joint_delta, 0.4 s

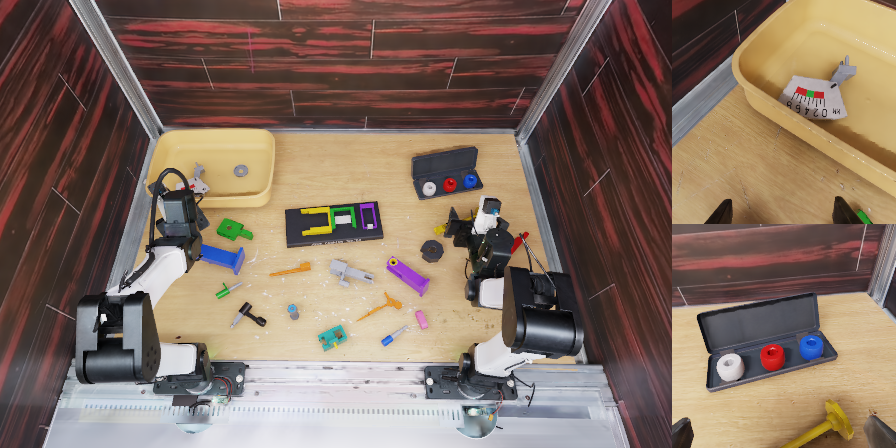R joints -8 90 18 59 -6 3, 385 -337 112, 97 -2 -23, -4 -100 -8, 95. L joints 2 79 38 1 -24 -24, 367 389 123, 69 43 -59, 57 -82 7, 55. Camera -137 -15 981, 49 2 -87, 2 -100 -1

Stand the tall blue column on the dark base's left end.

L561562663203608372499
